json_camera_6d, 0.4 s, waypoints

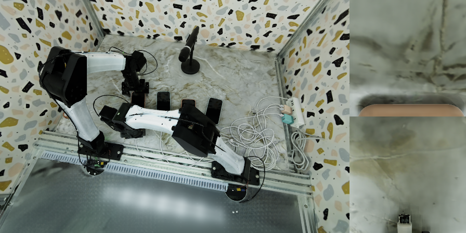R -184 82 719, -8 33 94, 99 -7 11, 26. L -198 -119 815, 0 42 91, 100 -5 3, 90. Camera 701, 0 -42 -91
{"right": {"position": [-0.184, 0.082, 0.719], "rotation": [-0.107, -0.940, 0.324, 0.991, -0.074, 0.112], "gripper": 0.026}, "left": {"position": [-0.198, -0.119, 0.815], "rotation": [-0.059, -0.904, 0.423, 0.998, -0.052, 0.027], "gripper": 0.090}}

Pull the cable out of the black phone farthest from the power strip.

{"right": {"position": [-0.179, 0.050, 0.664], "rotation": [-0.090, -0.952, 0.292, 0.993, -0.064, 0.097], "gripper": 0.026}, "left": {"position": [-0.196, -0.141, 0.766], "rotation": [-0.058, -0.901, 0.430, 0.998, -0.054, 0.022], "gripper": 0.090}}
